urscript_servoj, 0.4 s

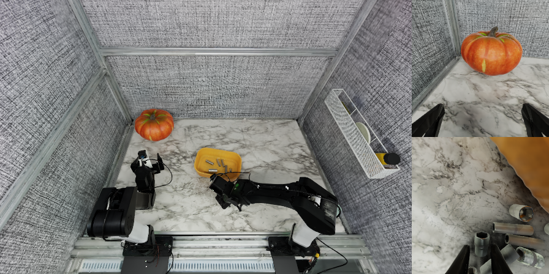R joints 60 99 55 -30 12 20, 206 -27 23, 33 11 -94, 60 -79 12, 25. L joints 2 87 14 63 -12 -2, 366 350 124, 96 23 -18, 23 -97 0, 92. Camera -109 66 872, 63 0 -78, 0 -100 0
servoj([1.0409, 1.7306, 0.9645, -0.5280, 0.2176, 0.3472]) # right
rq_move(185) # right
servoj([0.0424, 1.5121, 0.2366, 1.0942, -0.2030, -0.0349]) # left
rq_move(0) # left

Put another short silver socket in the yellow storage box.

servoj([1.0318, 1.7452, 0.9560, -0.4940, 0.2142, 0.3412]) # right
rq_move(186) # right
